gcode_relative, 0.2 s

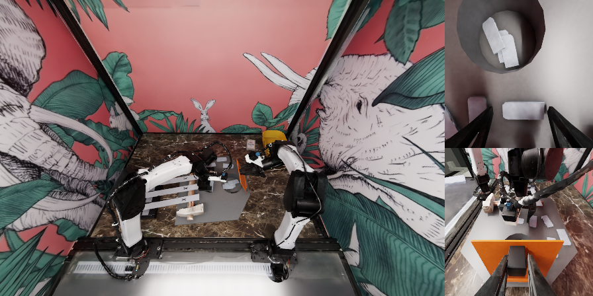R 317 -171 186, -10 89 -45, 99 12 0, 24. L 293 1 79, 0 -29 -96, -100 6 -2, 79. Camera -43 -67 796, 64 1 -77, 3 -100 1

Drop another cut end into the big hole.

T1 G91 G1 X0.0 Y0.0 Z0.0 A0.0 B0.0 C0.0 S10.2
T2 G91 G1 X-0.2 Y0.2 Z-0.6 A0.1 B0.3 C0.0 S79.6
